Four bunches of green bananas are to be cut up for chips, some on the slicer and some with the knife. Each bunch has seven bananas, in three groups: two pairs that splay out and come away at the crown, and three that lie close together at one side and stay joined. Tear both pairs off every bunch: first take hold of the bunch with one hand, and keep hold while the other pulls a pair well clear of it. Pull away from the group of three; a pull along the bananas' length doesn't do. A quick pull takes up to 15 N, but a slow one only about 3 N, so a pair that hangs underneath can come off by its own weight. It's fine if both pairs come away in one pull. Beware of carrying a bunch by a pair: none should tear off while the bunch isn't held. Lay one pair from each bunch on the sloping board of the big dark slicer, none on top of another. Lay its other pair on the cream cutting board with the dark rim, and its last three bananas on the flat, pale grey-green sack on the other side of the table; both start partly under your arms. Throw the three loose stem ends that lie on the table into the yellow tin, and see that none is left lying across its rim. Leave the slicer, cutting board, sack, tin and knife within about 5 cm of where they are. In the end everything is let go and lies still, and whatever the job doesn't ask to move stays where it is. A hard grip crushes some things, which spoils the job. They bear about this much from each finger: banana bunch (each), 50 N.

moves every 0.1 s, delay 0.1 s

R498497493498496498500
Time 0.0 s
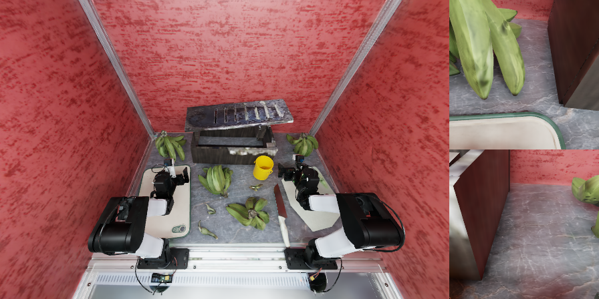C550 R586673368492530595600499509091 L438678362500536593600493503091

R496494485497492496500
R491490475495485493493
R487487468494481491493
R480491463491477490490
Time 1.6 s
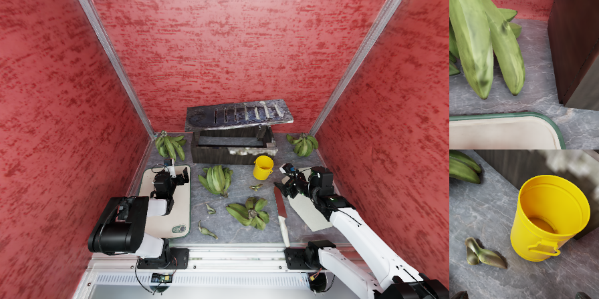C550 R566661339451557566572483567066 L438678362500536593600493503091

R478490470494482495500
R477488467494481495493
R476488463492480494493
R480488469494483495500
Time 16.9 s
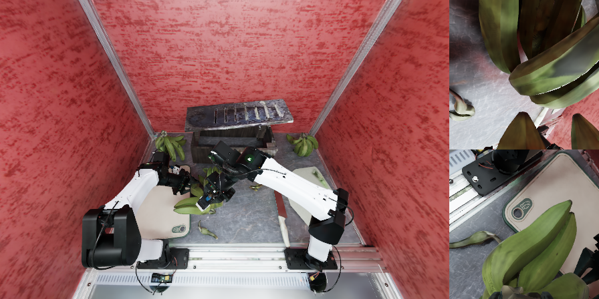C550 R485637302442577474429467562022 L469668332573567515553431550034

L495496506501500500493
L490493511
L484489518
L481486522
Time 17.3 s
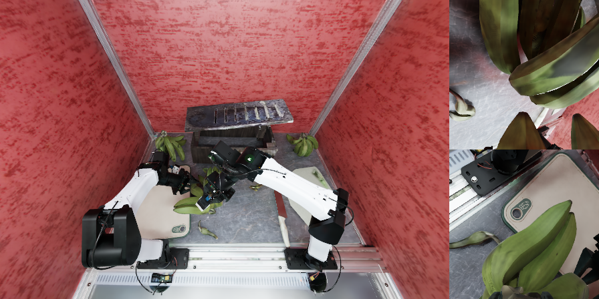C550 R484637302442577474429467562022 L469667332573567515553431550034

R504503498498500497490 L481487522
R507505495497500495490 L485491516
R509507492496500494490 L487493514
R507506493496501494490 L489493513
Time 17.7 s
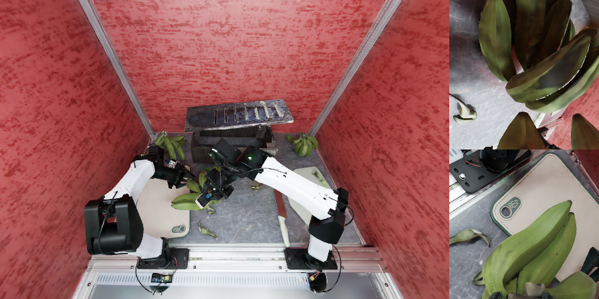C550 R484636304440576476430464561022 L463664338572568516554431548034

R502502498 L492493511
R498500502 L493494508497501497490
R497498504 L494494506497500497490
R496499504 L494494505497500497490
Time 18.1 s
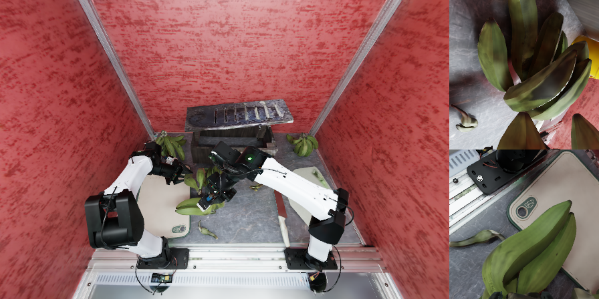C550 R486637302443578473428469562022 L460662342571568517555431546034

R496499504 L494494505497500497490
R497499504 L495495505496500497490
R497500504 L497496503496500497490
R498501503 L499497501496500497490
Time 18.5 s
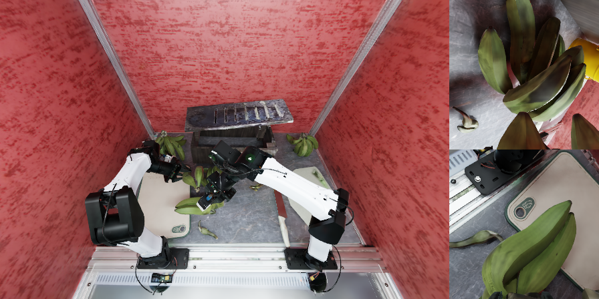C550 R485637302442577474429468563022 L459661344571568518555430546033

R499502502 L499498499496500497490
R499502502 L499498500497500497490
R500502501 L499498501497500497490
R500503501 L500498501497500497490
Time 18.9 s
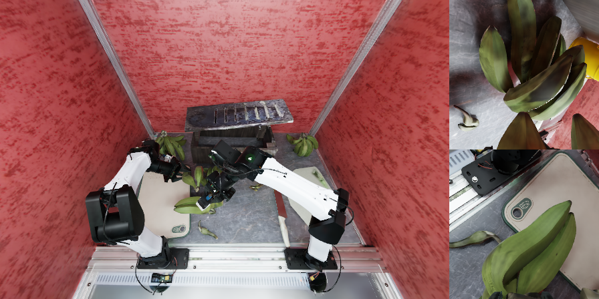C550 R485636302442577474429467562022 L458661344571568516555431547033

R500502501 L501498500498500497490
R500502501 L502497499
R500503501 L502497499
R500502501 L502497500
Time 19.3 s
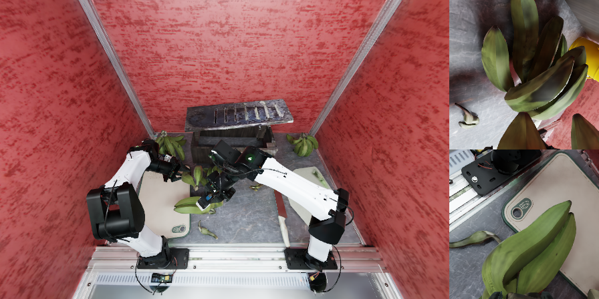C550 R485636302442577474429467562022 L458661344572568515555432548033

R500502501 L502498500
R500502501 L501499501
R500502501 L501499501
R500502500
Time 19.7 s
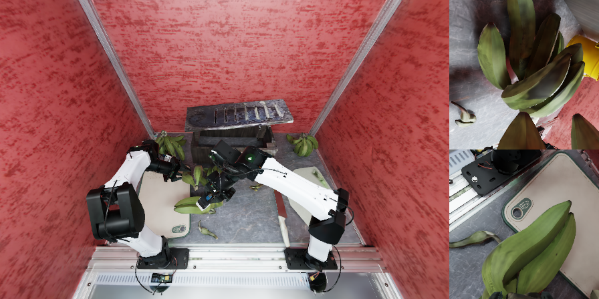C550 R485636302442577474429467562022 L458661344573567515553431548033

R500502501
R500502501
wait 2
R510501502499501502490 L494502506503499504490
R519499504499502505490 L487503513505499508490
R533499504498504508490 L479506520508499513490
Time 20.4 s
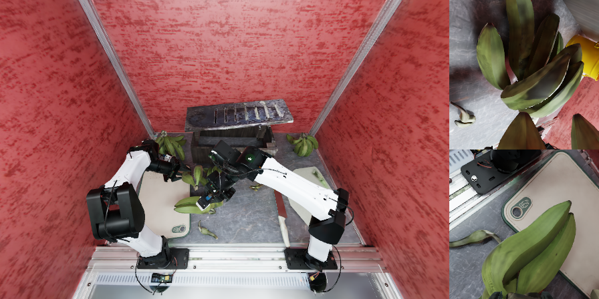C550 R485638303442577474429467563022 L458661344573567516553430548033

R545490504497506512490 L472510526510498517490
R540479501499504515490 L472514522509498517490
R536475498500503519490 L471516522509499518490
R532478496500502521490 L469517523509499519490
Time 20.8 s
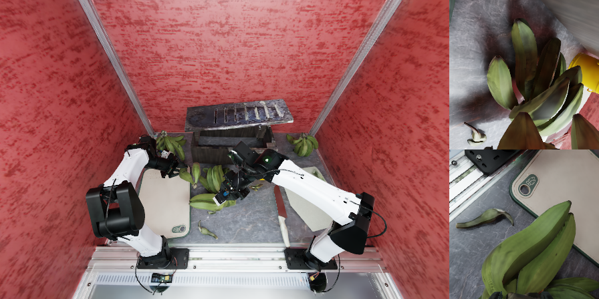C550 R499641307437575480438467571022 L453662350566572522560433544033

R535485495499501521490 L468516525510499519490
R538489495498502520490 L464518526512499521490
R538489497499503521490 L462519526513499522490
R530487495500501520490 L465517524512500521490
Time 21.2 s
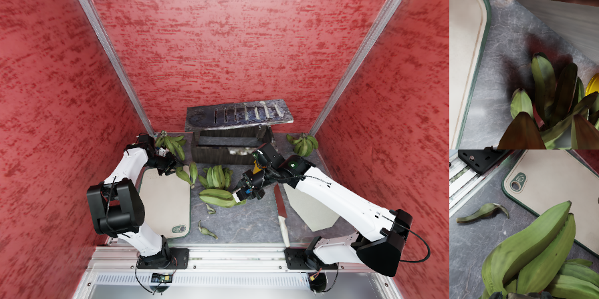C550 R512640309426566485449460577022 L446666355555578528568438538033

R527486492501500520490 L462520524512500523490
R525486491501499520490 L459525523512500525490
R516487489501497517490 L456528524514499527490
R506488489501495513490 L454530523514499528490
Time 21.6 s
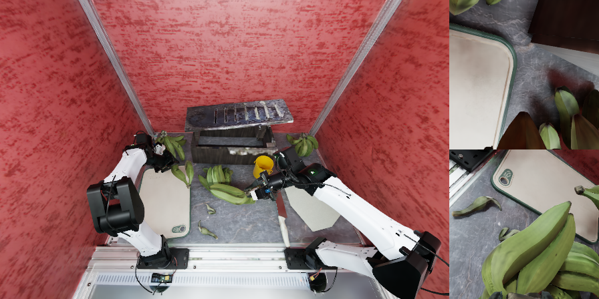C550 R524640311418557493462455581022 L437669362542583537578446531033

R496488488501492511490 L460534521513499525490
R495489487501492510490 L466534520512499522490
R496491487500492509490 L473530517510499518490
R496492488500493508490 L479525514508499514490
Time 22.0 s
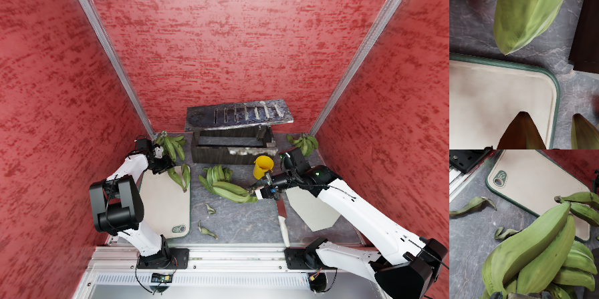C550 R525638312416554494464453580022 L429680365529585544587458525033

R497492489499494508490 L482520513507498511490
R497492491500495506490 L485517511506498509490
R498493493500496505490 L486517509504497508490
R498495495500497503490 L487514507503497508490
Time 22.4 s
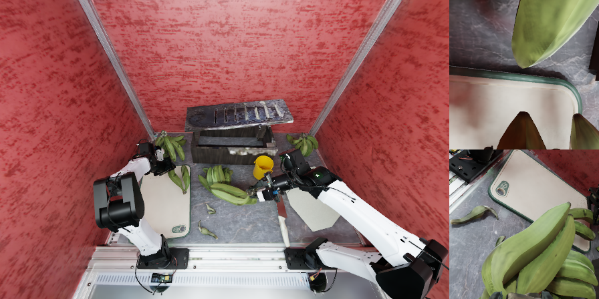C550 R524637309414550490463451579022 L428685366526585547589460523033

R499498498 L487513506503497507490
L488513505503497507490
L488514504503497507490
L489515503502497507490
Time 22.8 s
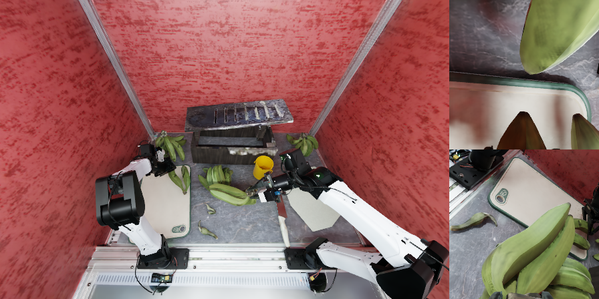C550 R524636308413547489463450578022 L427688367525584547589461523033

L489512503502497507490
L489509504502497507490
L489506504502497506490
L489506503502497506522
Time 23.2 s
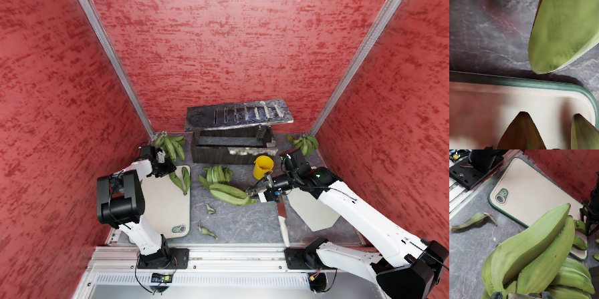C550 R524636308413547489463450578022 L427690367525585547589461523033

L489506503502498506522
L489506503502498506515
L490506501501498506500
L492506499500498505500
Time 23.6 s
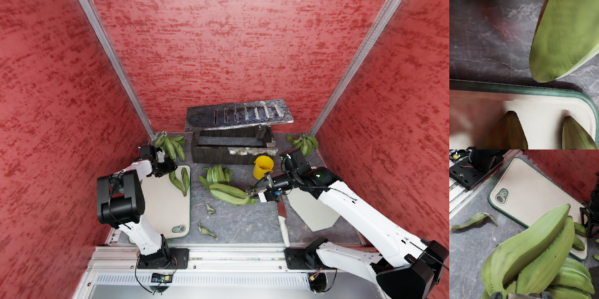C550 R524636308413547489463450578022 L426690368524584549590461522054

L494506497499498504500
L496504498
L498502498
hold
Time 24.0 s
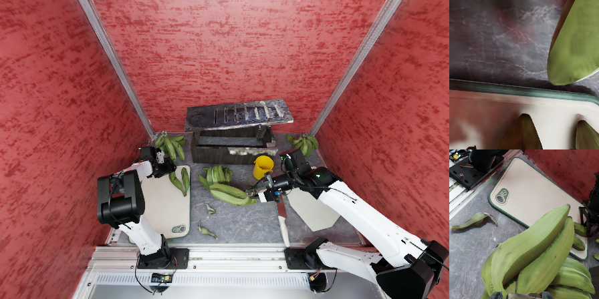C550 R524636308413547489463450578022 L424691368519585550591465524054

hold
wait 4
L499488493
L497477487
L495459477500501499500
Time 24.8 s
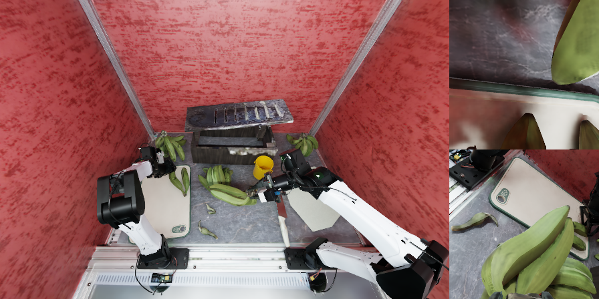C550 R524636308413547488463450578022 L424692367518585549591466525054

L495442472502502498500
L510443470507508494500
L524453471511513490500
L527471479508512490500
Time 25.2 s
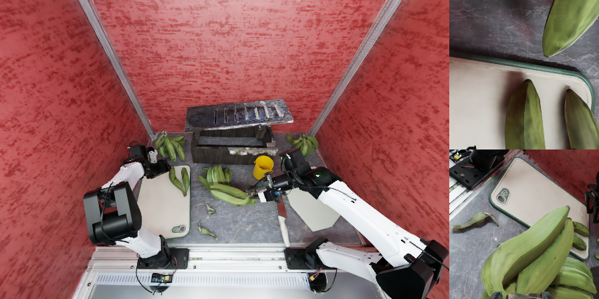C550 R524636308413547488463450578022 L422678360520583552591464522054

L534482477508514488500
L537482478510515487500
L533481481510513489500
L534473483513513489500
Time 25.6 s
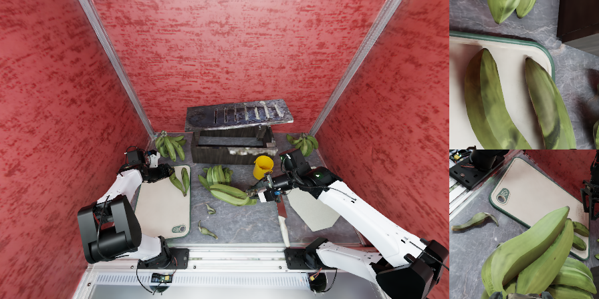C550 R524636308413547488463450578022 L431675352535577554588454509054

L536470485515514488500
L533475484513513489500
L536475483514514488510
L538473482515515488510
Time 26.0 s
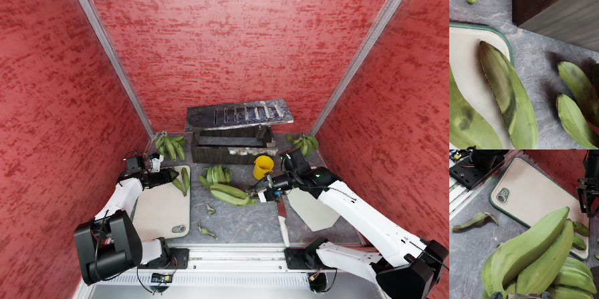C550 R524636308413547488463450578022 L438670347546569556584446498054

L535475484514513489505
L538472482515515489508
L539471481516516488508
L535475482514514489505
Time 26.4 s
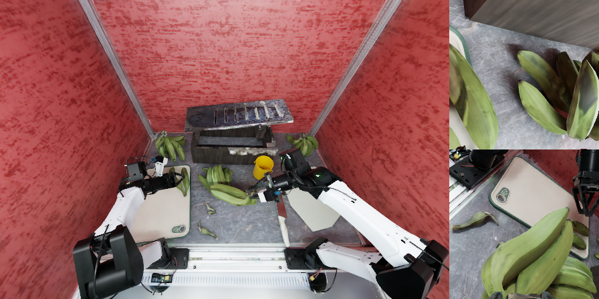C550 R524637308413548489463450578022 L448666341559557557577439481068

L536474479514515488508
L537472478515516487508
L532474480513514488500
L533472478513515487508
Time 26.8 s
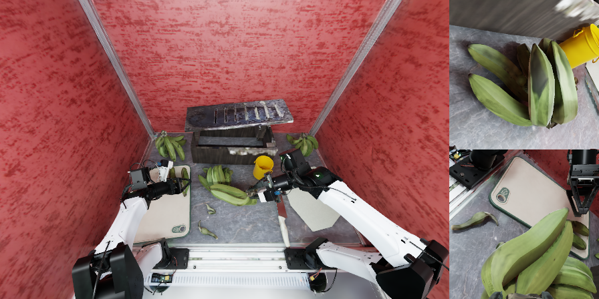C550 R524637308413548489463450578022 L457662335569546555569436467078

L534471476514516487508
L529475478511514488500
L530473476512516488505
L529472477512517488505
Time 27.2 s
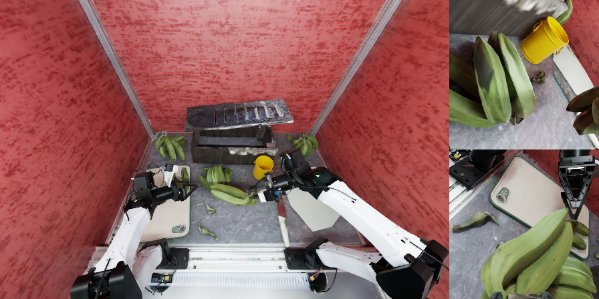C550 R524637308413548489463450578022 L467657328581532549556433451086

L526475478511516490500
L523476479511515491500
L520477482510513492500
L520480482509513493500
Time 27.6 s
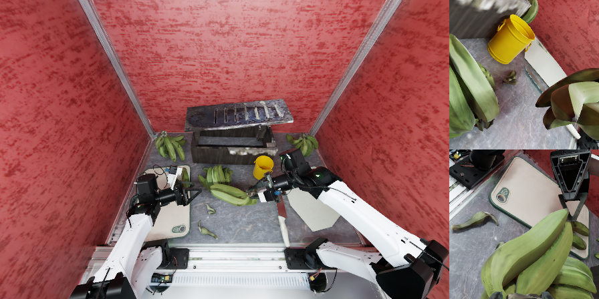C550 R524637308413548489463450578022 L474653323589521541544434439090

L517481484508511494500
L511483489507509495500
L509485490506508496500
L509486490505508496500
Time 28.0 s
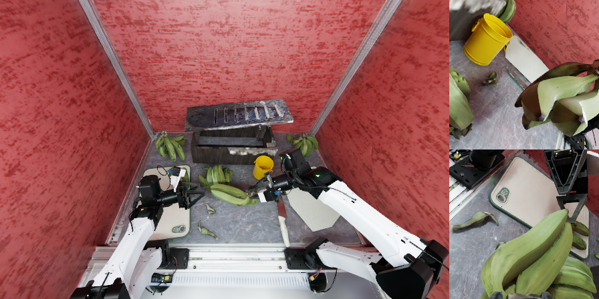C550 R524637308413548489463450578022 L478650319593515535536436432090

L511488489505508496500
L511489489505508496500
L511489490505508497500
L509488491505507497500
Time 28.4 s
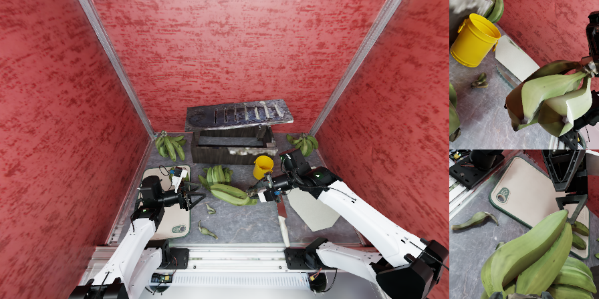C550 R524637308413548489463450578022 L480649318595512530530437429090

L506490493504505498500
L504492494503504498500
L503493495502503498500
L503494495502503499500
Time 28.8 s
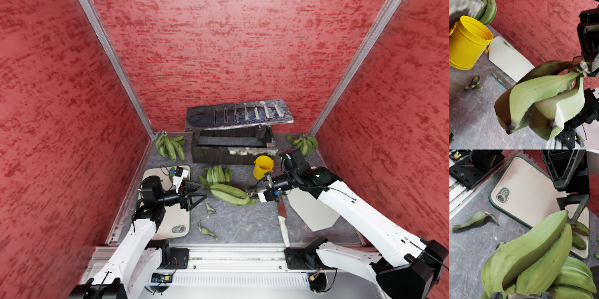C550 R524637308413548489463450578022 L481648317595510528528438427090

L503494495502503499500
L503494495502503499500
L502494496502503499500
L501495497
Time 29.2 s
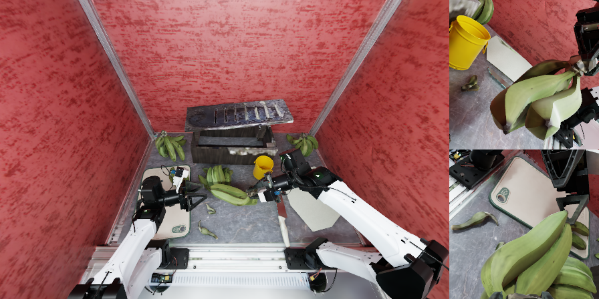C550 R524637308413548489463450578022 L482647316596509527526438426090

L501496498
L501497499
L500498500
hold
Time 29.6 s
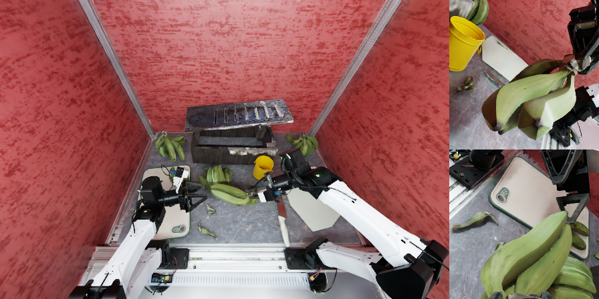C550 R524636308413548489463450578022 L482646315596508525525439425090

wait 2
L503498504501500499500
L507497506501500498500
L512499508500500496500
L515503509499500496500
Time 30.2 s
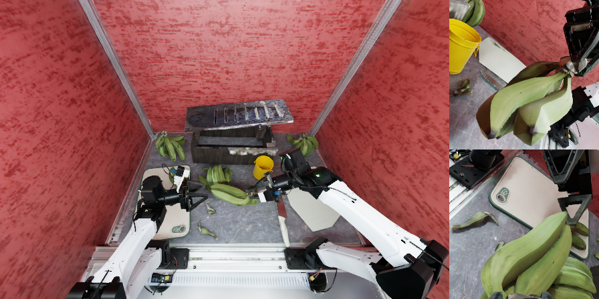C550 R524636308413548489463450578022 L484645316597507523522439424090

L521506511498498496500
L526504513498497496500
L529503513499496497500
L529502514500495498500
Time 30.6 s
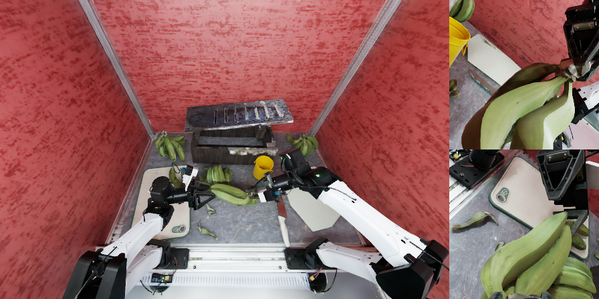C550 R524636308413548489463450578022 L492648317598505518517436425090

L524501512500495498500
L520500511500496499500
L511497511501495499493
L505495511502495499493
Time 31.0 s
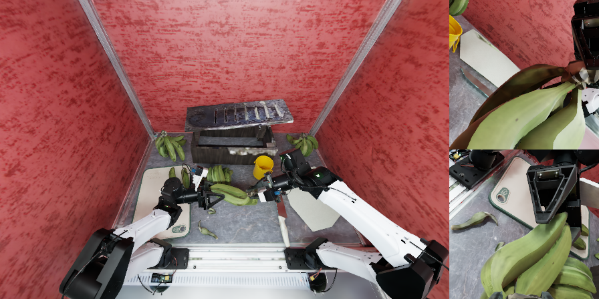C550 R524636308413548489463450578022 L500650317599505516516434427088

L501495510502496499486
L500496508502497499486
L501496506502498499486
L501494504503499499486
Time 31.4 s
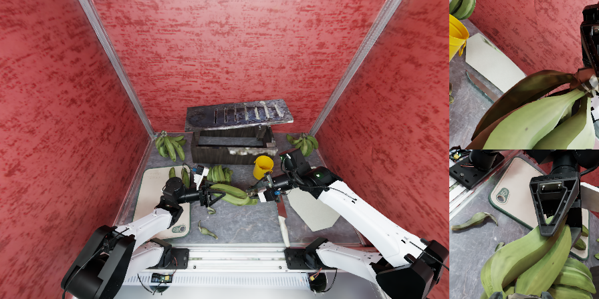C550 R524636308413548489463450578022 L500651319598505520518433428072

L501493503503500499486
L501492502504500499486
L501493501503500499486
L501493501503500499493
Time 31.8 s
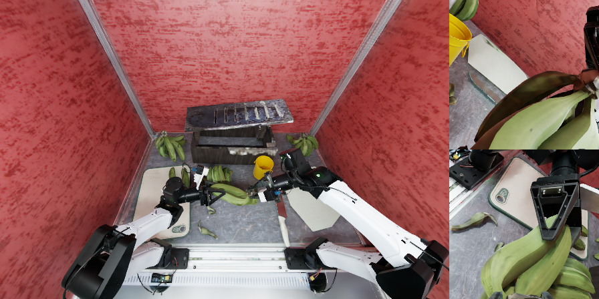C550 R524636309413547489463450578022 L500651320598505521519433428064

R500502500 L501494501503500499493
R500502500 L495489502503500499493
R501502500 L488485503
R501503500 L478478504
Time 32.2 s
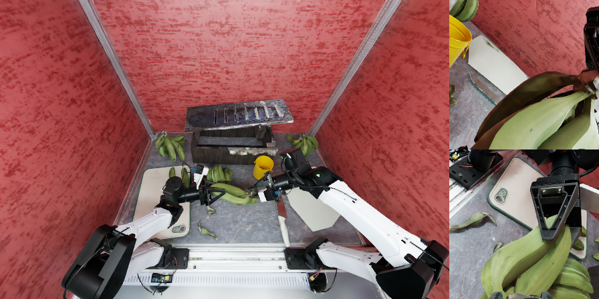C550 R524636309412547489463449578022 L500650320598505521519434428064

R502504498 L471473504
R503508496496501497490 L466472504
R506512495493503495490 L466476504
R504509498496502496490 L480493498495503502490
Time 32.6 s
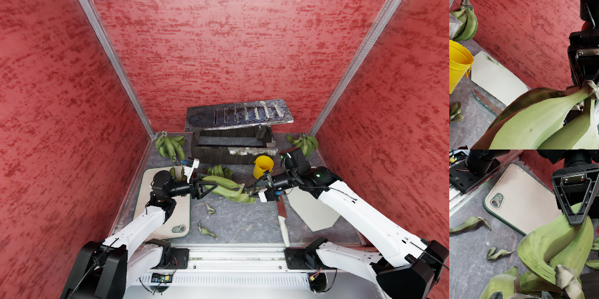C550 R523634308411545488463447576022 L491639324597501523519439423064

R503507500498502497490 L491506494492504502490
R502506501 L498512493491503502490
R501504501 L499512494492501501490
R501502501 L499510497493500501490
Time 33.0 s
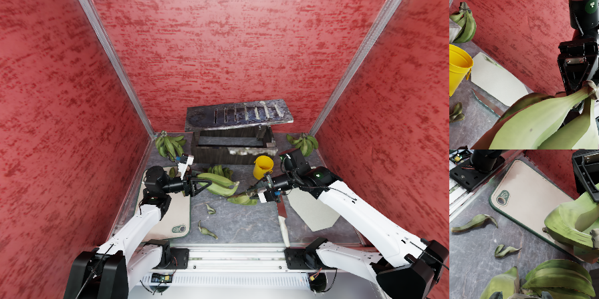C550 R523636308413547488462450578022 L488636324598502521518439423064

L498508498495499501490
R500498501 L498508498495499501490
R500498501 L499506498497500501490
R499498500 L500505498
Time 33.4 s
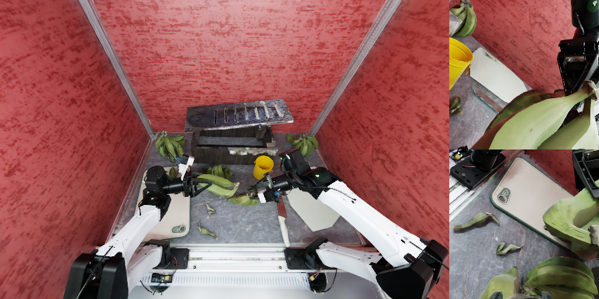C550 R524637308413548488462451578022 L488638323598503521518436425064

R499498500 L500504499
L500502499
hold
hold
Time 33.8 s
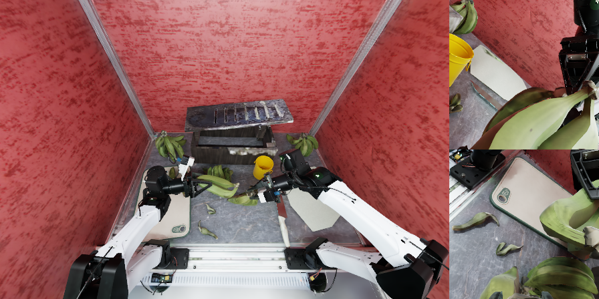C550 R524637308413548488462451578022 L488638323598504520518435426064

hold
hold
hold
hold
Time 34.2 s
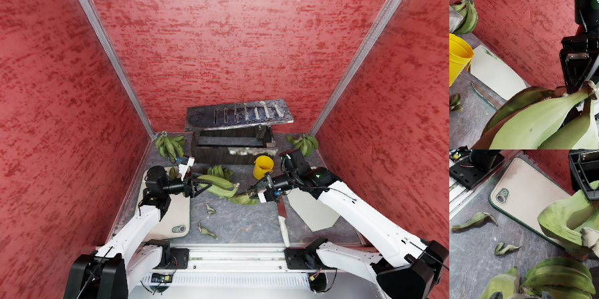C550 R524636308413547489463450578022 L488638323598504520518435426064

R504502500501504498490 L501494510500495500490
R509504501503508495490 L502487520501490501490
R513506502504512493490 L505479533501485502490
R515507504505514492490 L508471542502482502490
R515510507505515491490 L509468545503480503490
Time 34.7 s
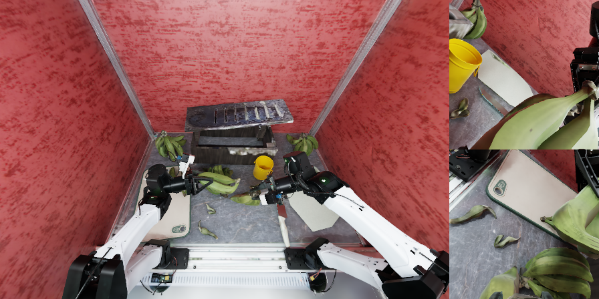C550 R527637308414550496466448579022 L489636327596506527524435428064

R515512509505516490490 L510473548501479503490
R514512509505516490490 L511478550500478503490
R515511510506517490490 L512478551500478503490
R512508510505514492490 L508482542501481503490
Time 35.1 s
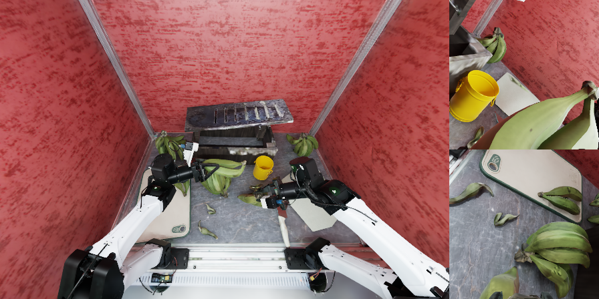C550 R531639307418557510473448581022 L493628338591508541537438431064

R512507512506515492490 L508478541502481503490
R513508513506515492490 L510475542503480503490
R516510512507517491490 L514470546504480503490
R514507513507515493490 L510474539504483502490
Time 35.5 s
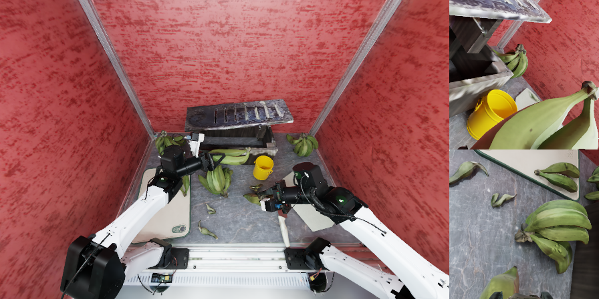C550 R535641307424562521478446582022 L498624348583513554549439438064

R515507514508515492490 L508474540505481502490
R516507515508516492490 L510473541505480502490
R518508515509518491490 L515468544505479502490
R516505515508516492490 L510470536506483501490
